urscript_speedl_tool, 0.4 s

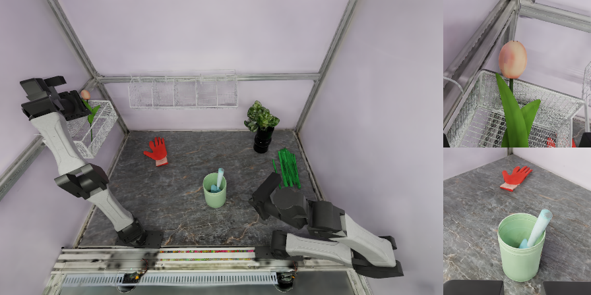R 102 621 266, -64 47 61, 68 -1 73, 4. L -583 499 607, -16 51 85, 96 -14 26, 35. Camera 875, 0 77 64, 100 1 0

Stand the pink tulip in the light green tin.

speedl(in_tool([-0.001, 0.000, 0.001, 0.00, 0.00, 0.00]), a=5) # right
rq_move(240) # right
speedl(in_tool([-0.002, 0.001, 0.001, 0.00, 0.00, 0.00]), a=5) # left
rq_move(133) # left
